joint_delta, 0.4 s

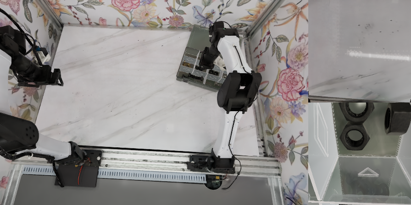R joints 3 140 126 -72 -5 108, 487 -270 50, 5 8 -100, -96 27 -2, 25. L joints 19 98 96 -89 0 14, 280 403 198, -1 0 -100, 10 -100 0, 95. Camera 30 -35 792, 31 1 -95, 5 -100 0

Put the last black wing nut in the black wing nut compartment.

R503506534456505493499
